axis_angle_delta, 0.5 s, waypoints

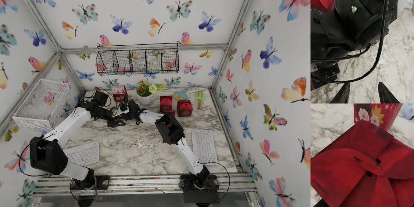R 463 133 53, 61 46 -65, 62 -79 3, 84. L 290 126 196, 13 -64 -76, -97 -22 1, 46. Camera -147 -82 893, 63 2 -78, 0 -100 -3

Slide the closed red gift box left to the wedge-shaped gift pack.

right position: 3.5 4.7 -0.6; rotation: 0.47 -0.35 0.81 7.1; gripper: 8.4
left position: 0.0 0.0 0.0; rotation: 0.92 -0.22 -0.33 0.1; gripper: 4.6
